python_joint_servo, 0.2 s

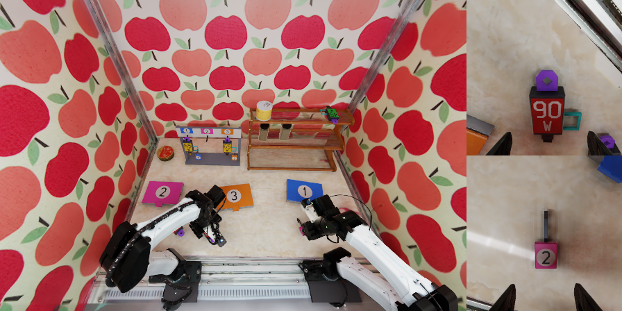R joints 20 47 30 -59 0 1, 144 -250 68, 24 9 -97, 32 -95 0, 56. L joints -37 74 45 -61 -1 102, 153 184 69, 0 0 -100, -65 76 0, 69. Camera -131 77 889, 64 0 -77, -1 -100 0
right.servo_j([0.349, 0.813, 0.519, -1.024, -0.002, 0.023])
right.gripper.move(0.056)
left.servo_j([-0.654, 1.299, 0.794, -1.060, -0.009, 1.777])
left.gripper.move(0.069)

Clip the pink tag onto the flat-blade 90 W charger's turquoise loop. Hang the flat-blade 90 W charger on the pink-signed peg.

left.servo_j([-0.657, 1.294, 0.799, -1.075, -0.007, 1.772])
left.gripper.move(0.070)
